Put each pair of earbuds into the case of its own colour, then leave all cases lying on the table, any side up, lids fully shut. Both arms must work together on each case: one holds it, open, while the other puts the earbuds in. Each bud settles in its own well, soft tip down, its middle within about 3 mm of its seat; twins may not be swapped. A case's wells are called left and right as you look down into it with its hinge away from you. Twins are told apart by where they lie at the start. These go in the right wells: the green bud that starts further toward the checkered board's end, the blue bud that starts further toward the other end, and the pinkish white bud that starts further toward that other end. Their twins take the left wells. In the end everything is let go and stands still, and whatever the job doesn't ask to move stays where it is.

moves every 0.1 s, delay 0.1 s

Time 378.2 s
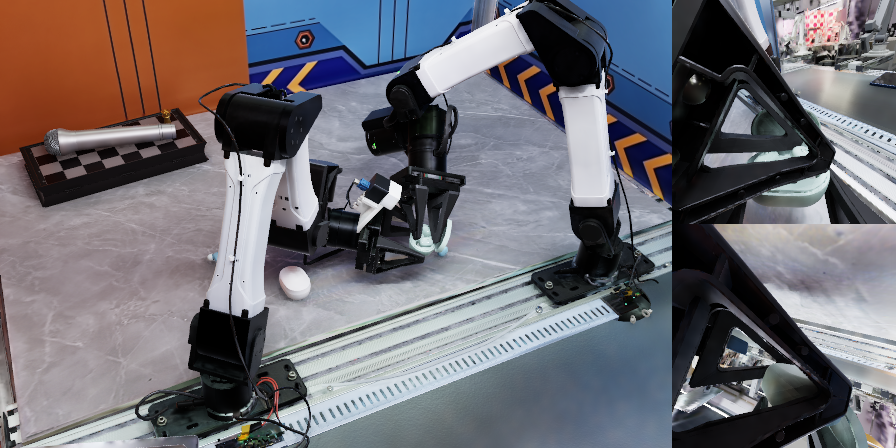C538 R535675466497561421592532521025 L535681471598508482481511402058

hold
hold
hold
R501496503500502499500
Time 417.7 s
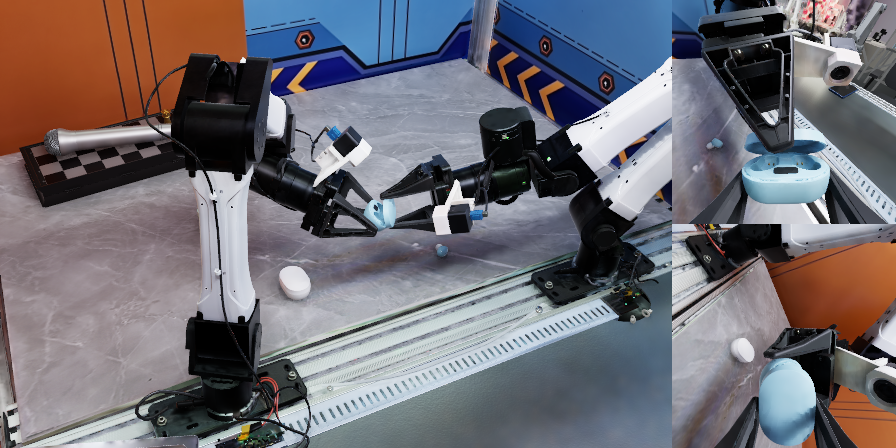C538 R518658462404522484475406523046 L516663461592529474481476405058

R499498500499500501510 L499502500503501500490
R500500502497501500500 L499501501508502499490
R500500502496502499500 L500501501509503499490
R500500502496502499500 L500501501509502499490
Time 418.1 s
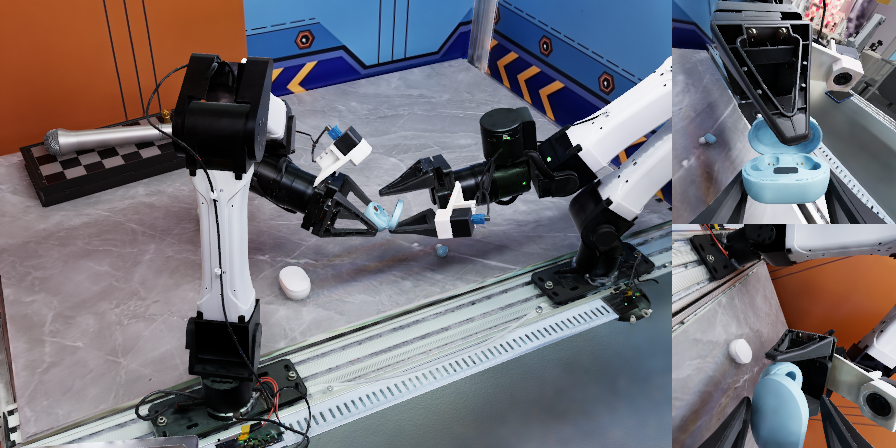C538 R518658462404522483475405520056 L516663461592529474482472406058

R506498505496502499500 L500501501508502499490
R513497507497502499500 L499501501506501499490
R523496509497503499500 L499501502505500500490
R530497511496504498500 L499502501504499500490
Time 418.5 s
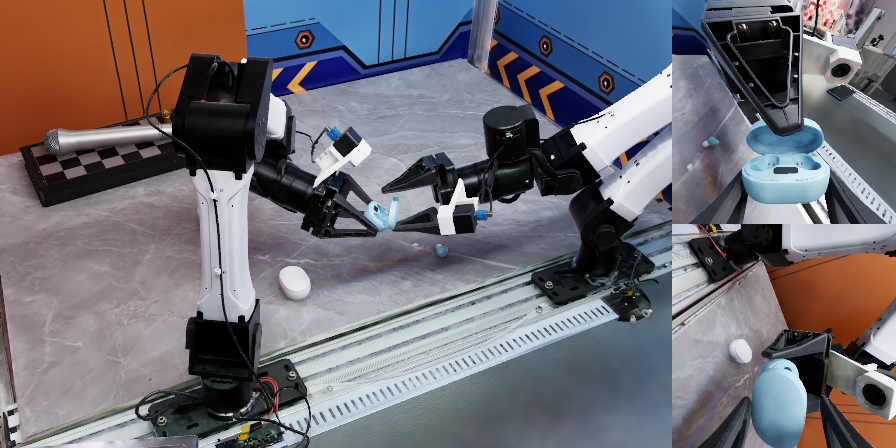C538 R521656463403520484477406523056 L516663461592529474480477405058

R524506516491508494495 L496503502503497501490
R516525520486510486495 L495500504502493499490
R508540523481513480493 L494499508502491497490
R506543524479515479493 L494499510502489496490
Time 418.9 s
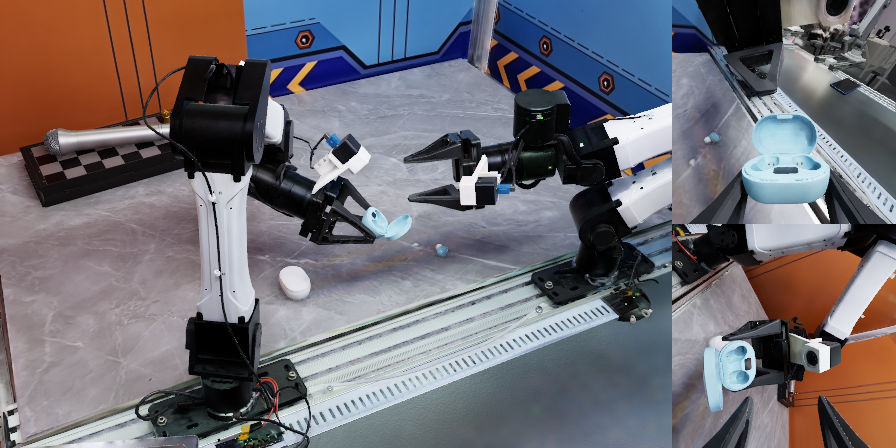C538 R526650468402514490483407533050 L514666460592531477483480403058

R506536523478517482493 L495499512502489495490
R506531524477519484493 L496497513502488494490
R506528525477520485493 L497493516502489493490
R506525525477521486493 L498491517503489491490
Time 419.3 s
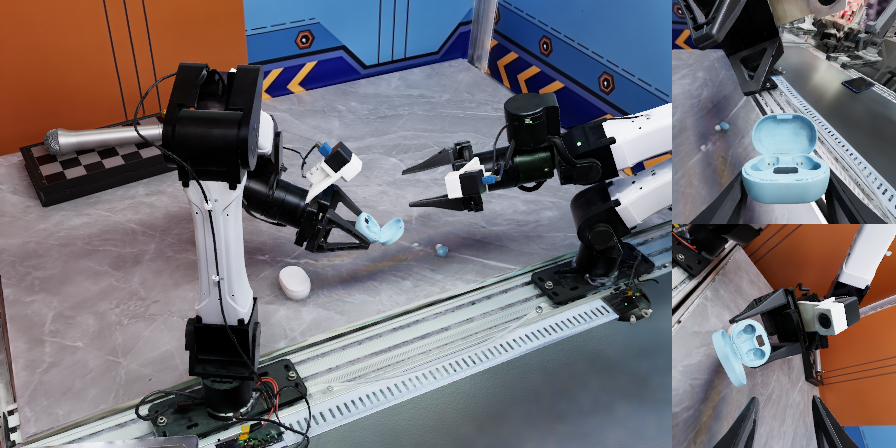C538 R527657473403525499478419555040 L512669461594532486492483402058

R506522523478521487493 L499490519503490490490
R507521520478521488494 L499489518503490490490
R508521519478522488500 L499487520503491489490
R509522518478522487500 L499485520504491489490
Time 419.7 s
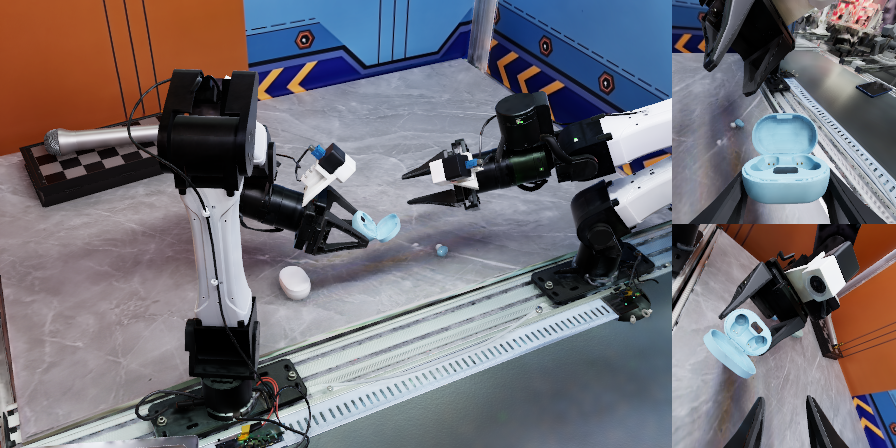C538 R527660478406534509484434573032 L511670465595530495500485401058

R510522517479523487500 L499484521504492488490
R511523514479523487500 L499483520504493488490
R513523512479523487500 L499481521504495488490
R515523511480523488500 L498480520504496488490
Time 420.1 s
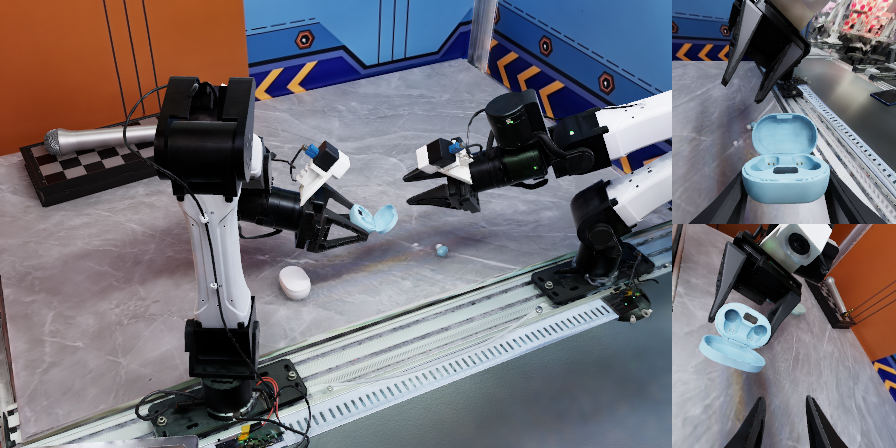C538 R528664482412544518494452588032 L511670469597525504507487401058

R517521511480524488500 L498480518504496488490
R519521509481524488500 L497481516504497488490
R520521508481525488500 L497480515504498489490
R522521508482525488500 L497476517505498489490
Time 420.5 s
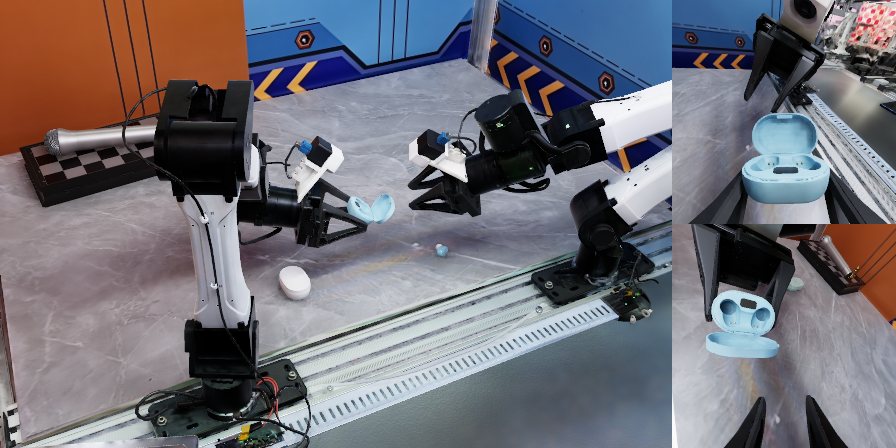C538 R530668483420555525509470595032 L510668474598519509512488401058

R524521507482525488500 L497477516505499490490
R526521507482525488500 L497479514504499491490
R526519505483525489500 L497478515505500492490
R527520504483525488500 L498480515504500492490
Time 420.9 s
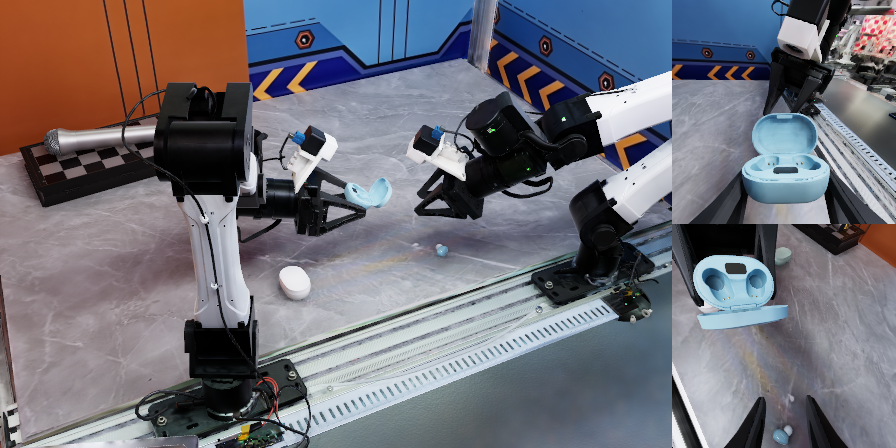C538 R534671484430565529528488595032 L510664478598513514515490402058

R527521502483525488500 L500481515504501493490
R528521502483526488500 L502482514503502493490
R528521500484526488500 L504479515504503494490
R528520499485526488500 L506478516504503494490
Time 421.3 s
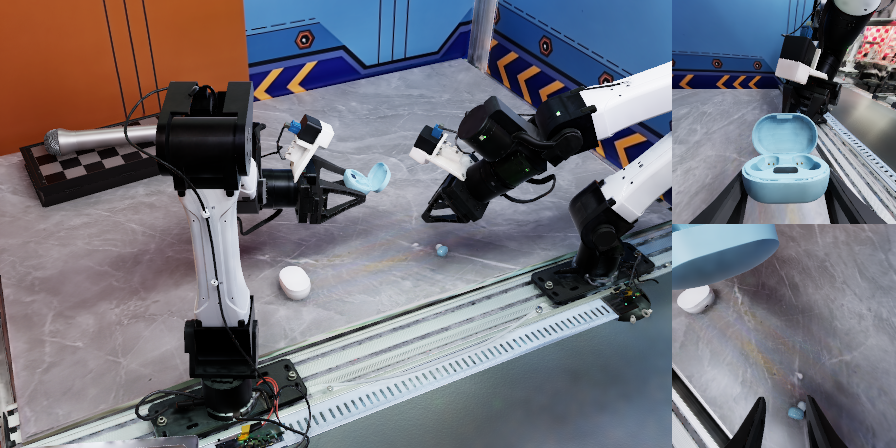C538 R538675482441575529547503588032 L510661483598508516517490402058

R528520498485526488500 L509476517505503495490
R528520498486526487500 L511473519506503495490
R524516500491519489500 L509476515506503496490
R523514499492517489500 L508478515506502496490
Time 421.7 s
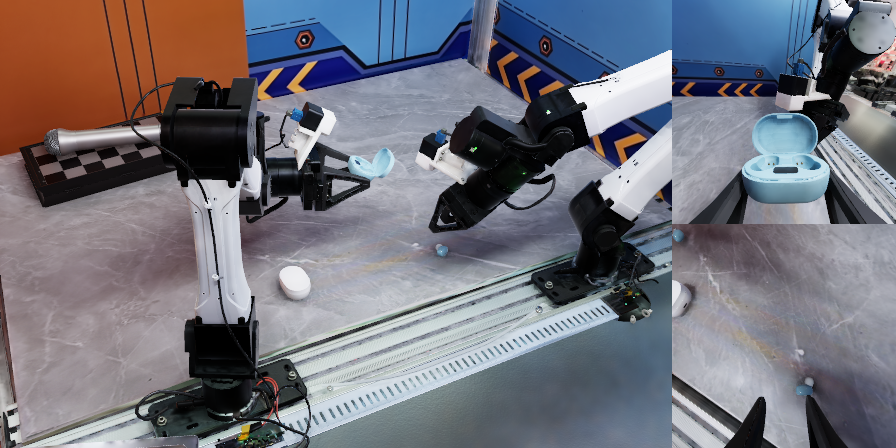C538 R542680480452583528566513574032 L512657487599504514514490402058

R522513499493515490500 L508481513505502497490
R521512498494514490500 L509482514505501497490
R520512498495511490500 L507483512505501497490
R518512500497509491500 L505486510505501497490
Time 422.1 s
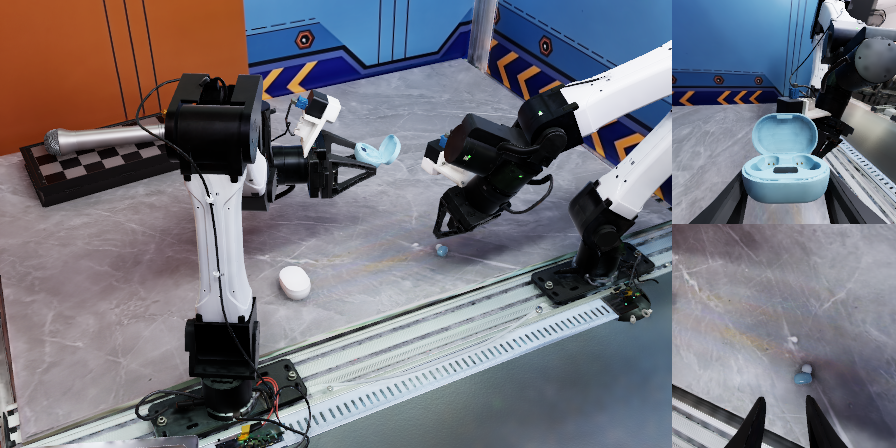C538 R544682479459587527575516564032 L514654489599502513513491401058

R516512502498507491500 L504488509504501498490
R515513503498506491500 L504488508505501498490
R514514503499506492500 L504488507505501498490
R513513503499505492500 L503490506505500498490
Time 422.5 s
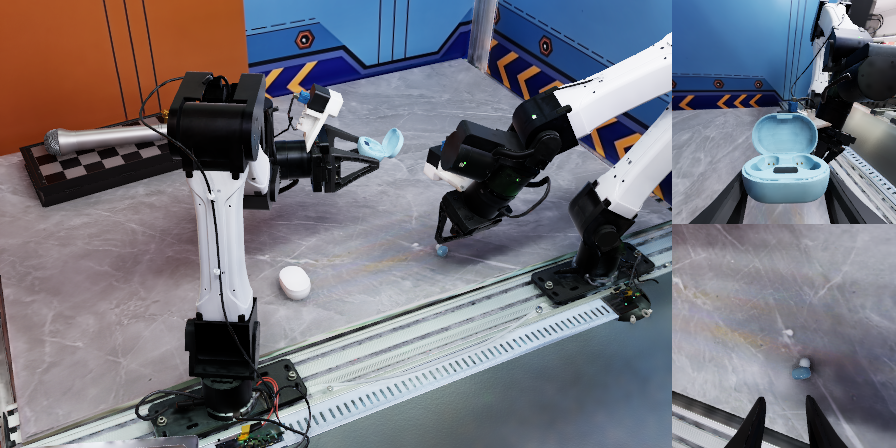C538 R545685479462589526579516559032 L515652490599500512512491401058

R513510504500504493500 L502492506504500499490
R514508504501502493500 L502493505504500499490
R514507504501502494500 L502493505504500499490
R514507505501501494500 L502493505504500499490
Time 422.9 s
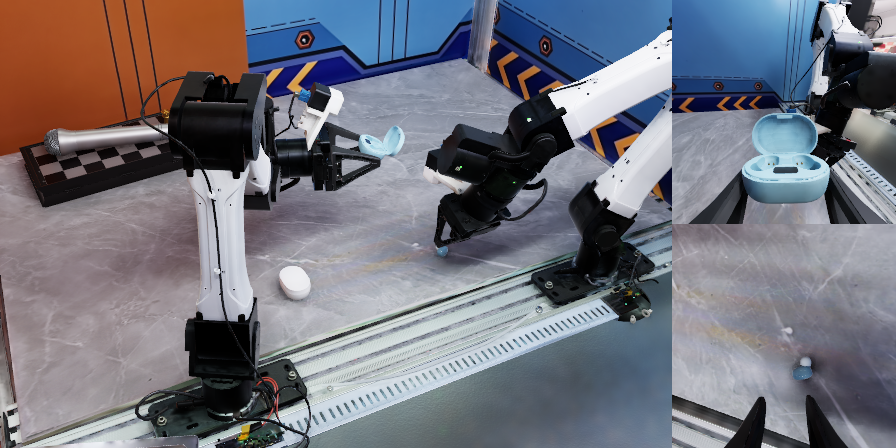C538 R544685479463589526580516558032 L516652490599500512512491401058

R514507505501501493500 L501494505504500499490
R514507504502501493500 L501495505
R513506502502500494500 L500497503
R510505502501500495500 L500498501
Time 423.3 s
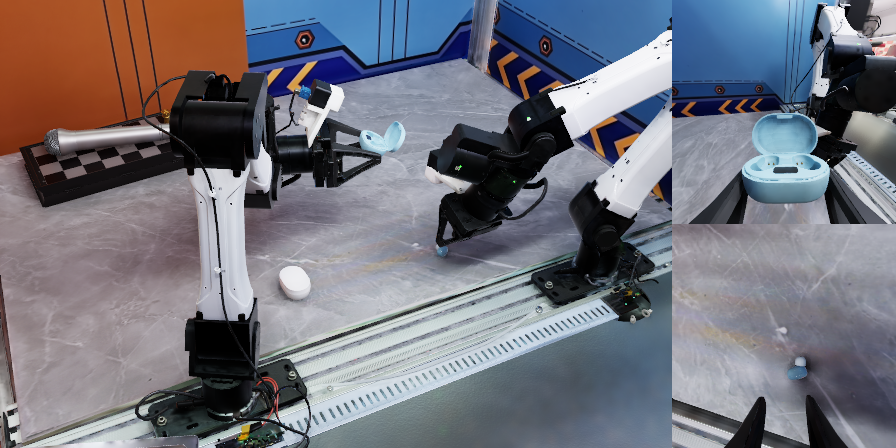C538 R546686479466590526581514557032 L516650492599499512512494401058

R507504502501500497500
R504502501
hold
hold
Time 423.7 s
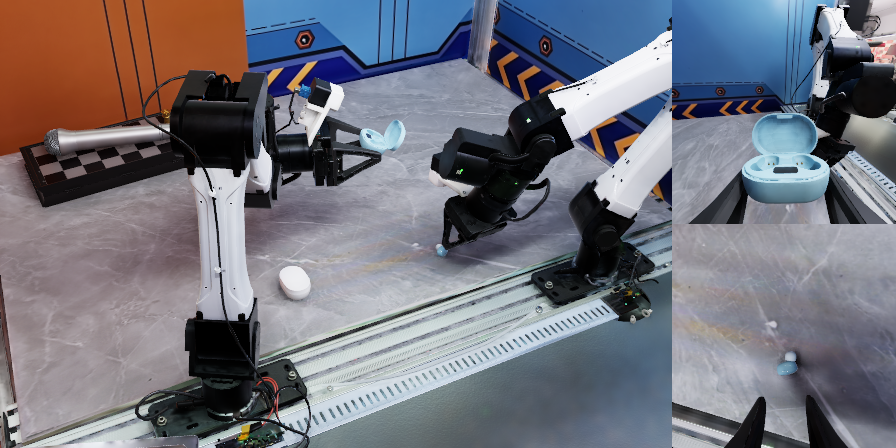C538 R548687479469591526582511557032 L516650492599498512512495401058

R499499501
R498499501
R499499501
R498499501
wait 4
R497503502500498501500
R496507504500497501500
R495511505500495500500
R494512504500494500500
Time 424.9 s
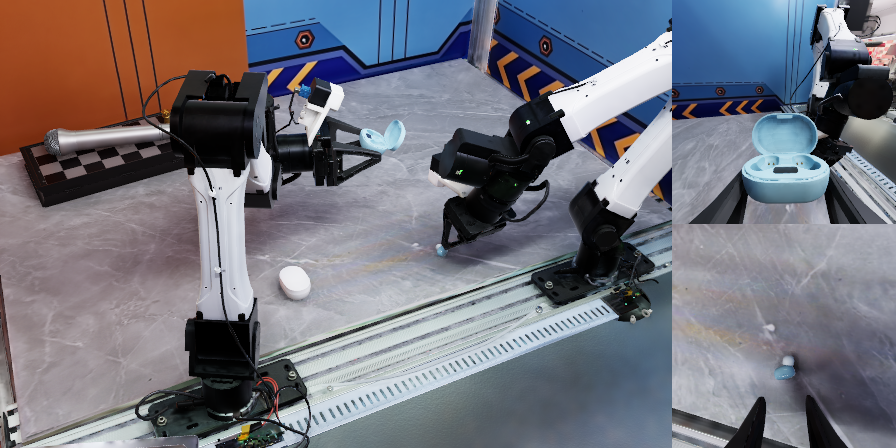C538 R548689481468591528581510558032 L516650492599498512512495401058

R492512502499493500500
R492508500498494501500
R492507498497495501500
R492507497497496502500
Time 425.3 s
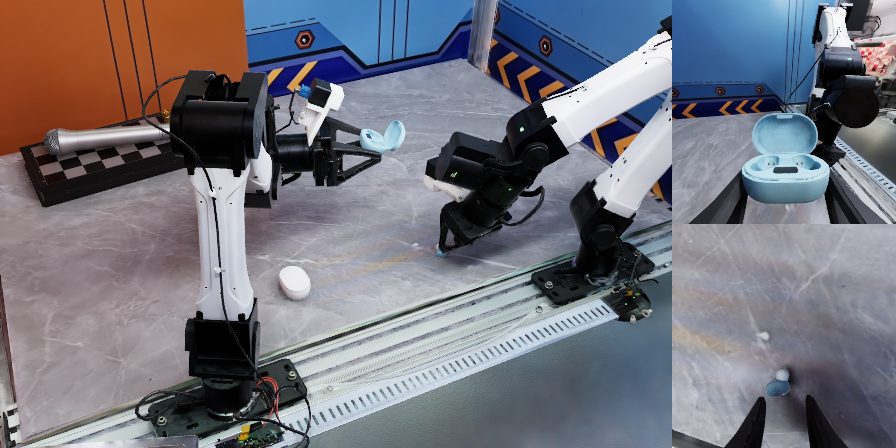C538 R547692483468591528578509561032 L516650492599498512512495401058

R493509497497497501500
R494510498497498501500
R494508498497498501500
R495505497497498501500
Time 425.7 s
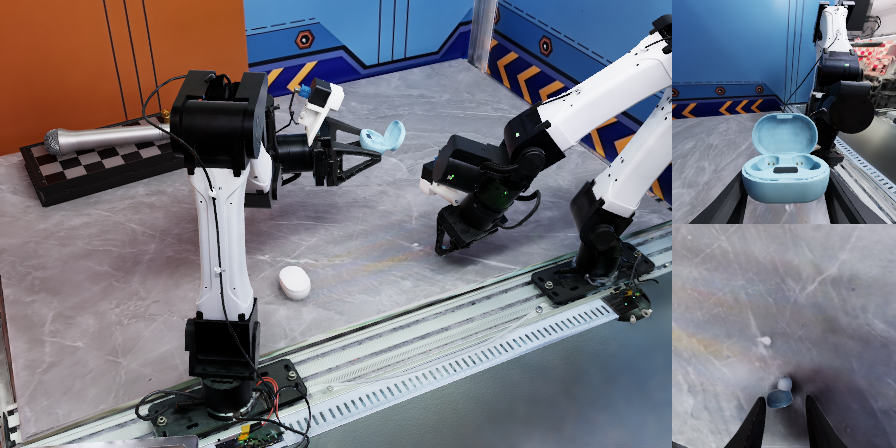C538 R546694484467591527578509563032 L516650492599498512512494401058

R496503496497498501500
R497502496497499501500
R498502496497499500500
R499503496497499500500
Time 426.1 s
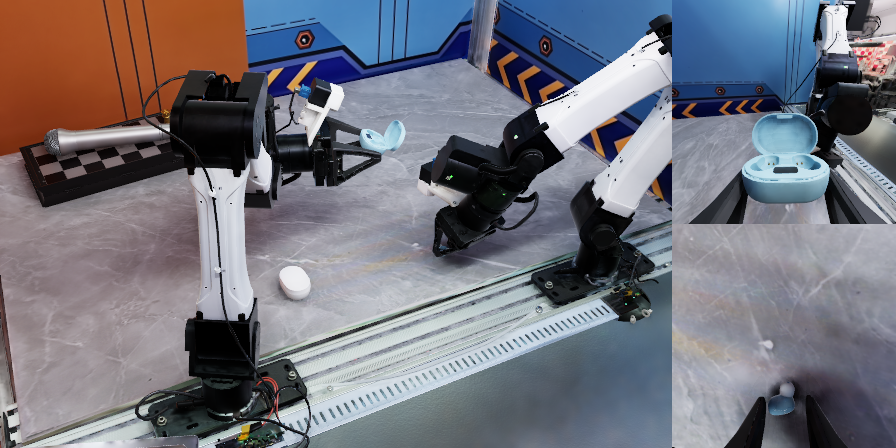C538 R545694484466590527577510563032 L516650492599498512512494401058

R499503496497499500500
R499502496
R499501497
hold
